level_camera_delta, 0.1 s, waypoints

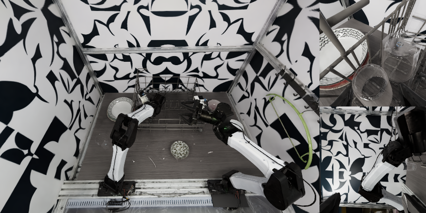R 110 537 411, -94 -2 33, -1 100 4, 86. L -129 765 628, -57 52 63, 76 3 65, 67. Camera 885, 0 78 63, 100 0 0

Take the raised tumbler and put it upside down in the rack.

R500520496493498497501 L499503494500500499499
